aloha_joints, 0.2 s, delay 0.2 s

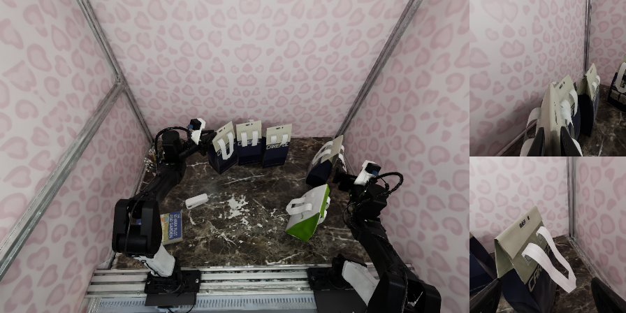R joints -19 55 22 29 -7 7, 339 -394 237, 98 -19 -8, -20 -97 -14, 89. L joints -5 94 66 27 43 6, 476 154 319, 68 -74 -2, -74 -67 -7, 17. Camera -103 70 877, 63 0 -77, -2 -100 -1
[-0.079, 1.643, 1.151, 0.476, 0.754, 0.099, 0.19, -0.333, 0.953, 0.378, 0.509, -0.126, 0.125, 1.00]

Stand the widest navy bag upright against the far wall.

[0.039, 1.921, 1.481, 0.376, 1.111, 0.139, 0.00, -0.333, 0.953, 0.378, 0.509, -0.126, 0.125, 1.00]
